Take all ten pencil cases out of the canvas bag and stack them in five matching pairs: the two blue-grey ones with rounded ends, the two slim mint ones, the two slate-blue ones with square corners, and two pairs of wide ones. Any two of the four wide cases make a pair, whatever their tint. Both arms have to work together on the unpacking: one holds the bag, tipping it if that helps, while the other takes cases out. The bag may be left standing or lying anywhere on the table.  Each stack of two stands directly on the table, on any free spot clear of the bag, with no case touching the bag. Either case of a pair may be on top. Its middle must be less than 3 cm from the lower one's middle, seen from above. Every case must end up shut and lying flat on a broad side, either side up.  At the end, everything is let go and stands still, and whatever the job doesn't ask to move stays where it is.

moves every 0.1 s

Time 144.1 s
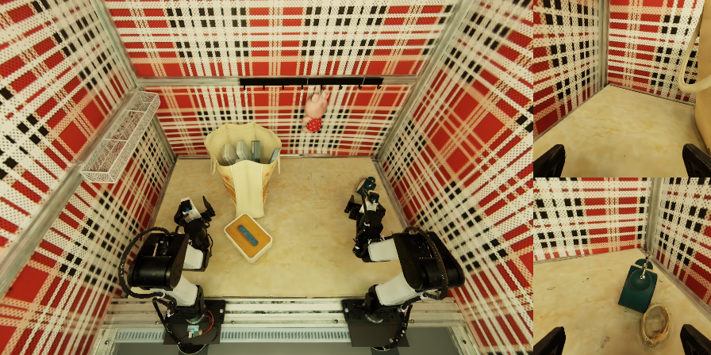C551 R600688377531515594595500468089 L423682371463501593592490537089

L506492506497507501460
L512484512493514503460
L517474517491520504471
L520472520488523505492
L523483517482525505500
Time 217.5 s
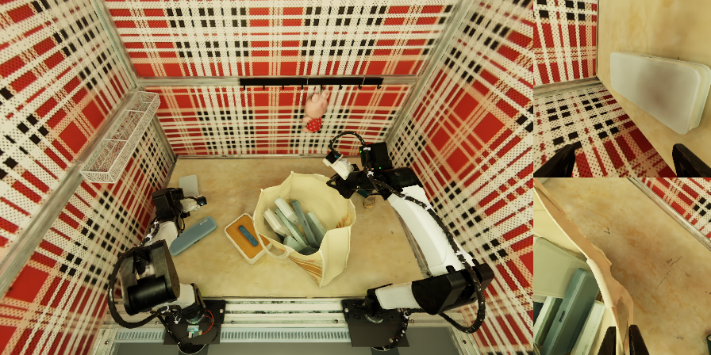C551 R553649368453572551567492573009 L409687380486553583517584449074

L555485471484487474500
L552485467483483472500
L549483464483480472500
L547482461483479473500
L545482459483478473500
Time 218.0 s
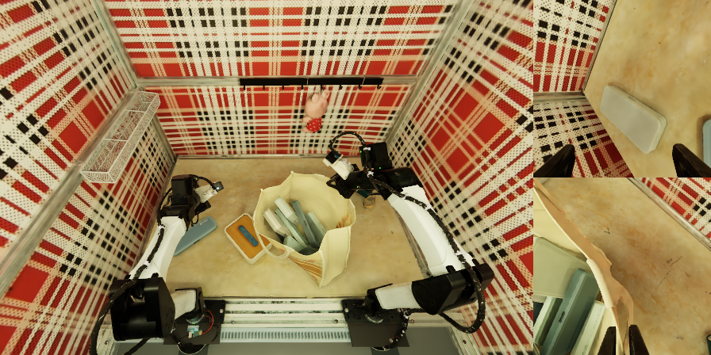C551 R553649368453572551567492573009 L434671375496563577546570445074

L544481458483478474470
L542480457483477475470
L541478456483477476483
L540478456484477476500
L538479456484477477500
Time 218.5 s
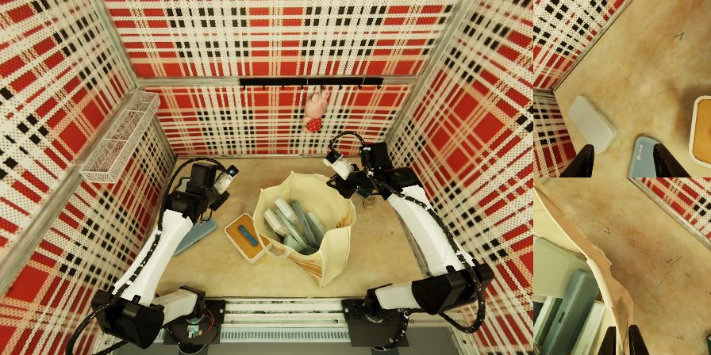C551 R553649368453572551567492573009 L457653365506570571574545450045

L537483457483476478500
L537484458482476479500
L536483459483476480500
L534483460484476481500
L533484461485475482500
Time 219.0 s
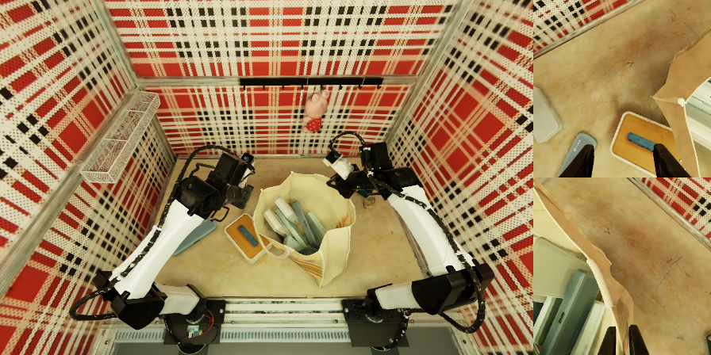C551 R553649368453572551567492573009 L480637353518574564591513460045

L528491466485476485500
L523497471486477488500
L517503476487478491500
L519509479488479493500
L522514482489480495500
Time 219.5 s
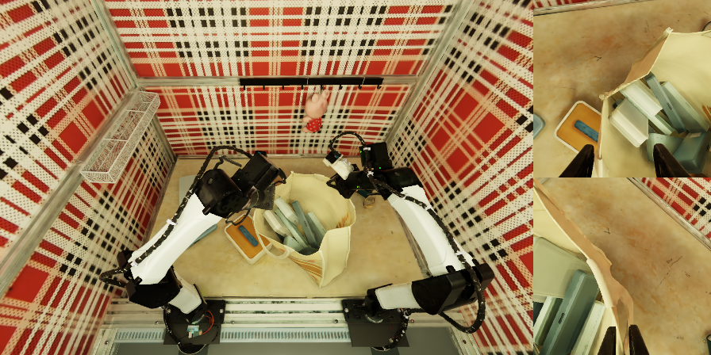C551 R553649368453572551567492573009 L498631343524577559597488477045

L524517485490481495500
L523525490490482498500
L520531494491483500500
L519535497491484502500
L510528498494487503500
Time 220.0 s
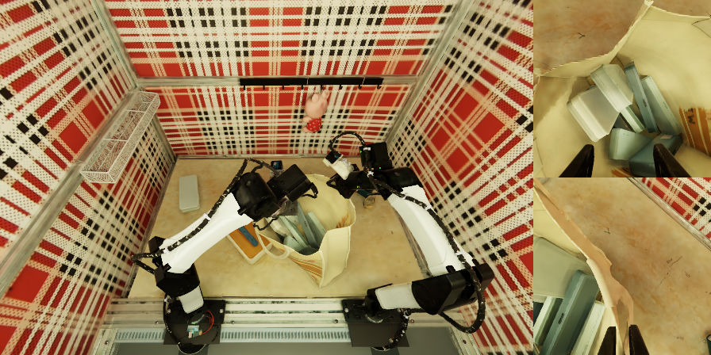C551 R553649368453572551567492573009 L512640340521582553598479494045

L510529500495488503500
L510530501496489503500
L515537503495489504500
L511535502495492505500
L511540503495492506500
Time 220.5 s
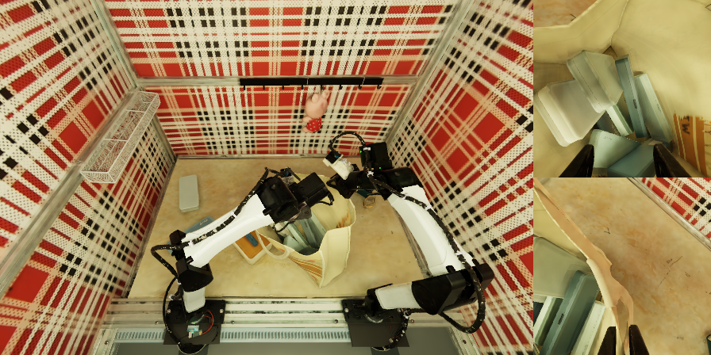C551 R553649368453572551567492573009 L521649341518585550597477505045

L511542502495492506500
L514546501494492506500
L509541500494494507500
L508543500494494507500
L508544500494493506500
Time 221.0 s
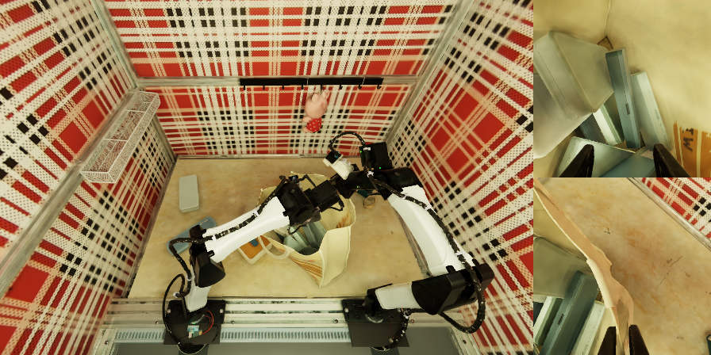C551 R553649368453572551567492573009 L528660343514587548597477513045

L510548500493493505500
L507545498493495506500
L505541497494496506500
L502535496495496506500
L500533496495496506500
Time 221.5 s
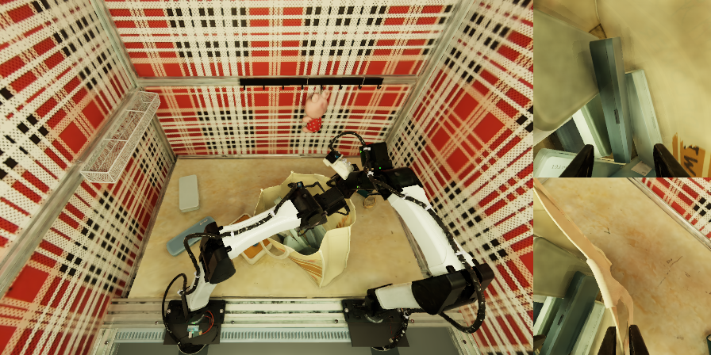C551 R553649368453572551567492573009 L535670345513588545595477519045

L498533495494497507500
L496531495494497507500
L494528494495498507500
L493526495495498507500
L492525495495498507500
